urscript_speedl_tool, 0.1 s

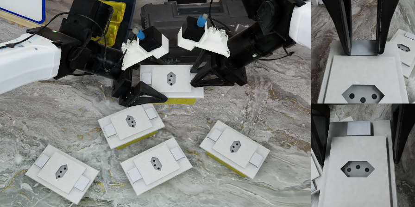R 85 574 429, -70 72 -2, 3 7 100, 26. L 14 592 430, 88 47 -2, -3 1 -100, 77. Camera 746, 1 84 54, 100 -1 0

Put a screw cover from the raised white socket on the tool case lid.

speedl(in_tool([-0.007, -0.007, 0.003, 0.01, -0.08, 0.02]), a=5) # right
rq_move(255) # right
speedl(in_tool([0.016, -0.007, 0.000, 0.00, 0.05, 0.05]), a=5) # left
rq_move(152) # left
